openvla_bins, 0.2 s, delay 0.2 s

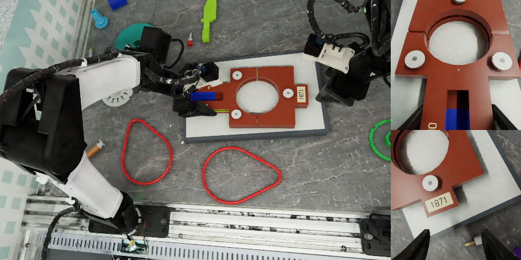R 290 -100 652, -29 18 94, 44 -85 30, 65. L 40 -80 734, 85 22 49, -6 94 -32, 72. Camera 712, -20 -31 -93

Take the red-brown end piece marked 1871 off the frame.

125 130 127 134 114 112 181 128 128 128 128 128 128 85
